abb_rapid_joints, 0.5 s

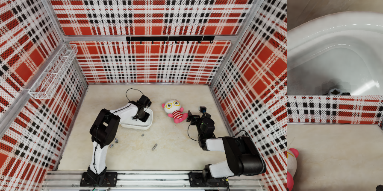R joints 3 85 16 57 5 -1, 379 -306 116, 97 -6 -22, -5 -100 4, 87. L joints -33 118 83 -37 1 2, 385 55 27, 25 -18 -95, -56 -83 1, 12. Camera -114 51 886, 64 0 -77, 0 -100 0
T_ROB_R: MoveAbsJ [3.0,85.1,15.6,57.2,5.4,-1.1], vmax, fine, tool0;
T_ROB_R: g_MoveTo 86.6;
T_ROB_L: MoveAbsJ [-32.5,118.2,83.2,-36.6,1.0,1.8], vmax, fine, tool0;
T_ROB_L: g_MoveTo 12.2;

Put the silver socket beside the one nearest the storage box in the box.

T_ROB_L: MoveAbsJ [-32.3,118.4,83.2,-35.7,0.3,0.8], vmax, fine, tool0;
T_ROB_L: g_MoveTo 0.0;
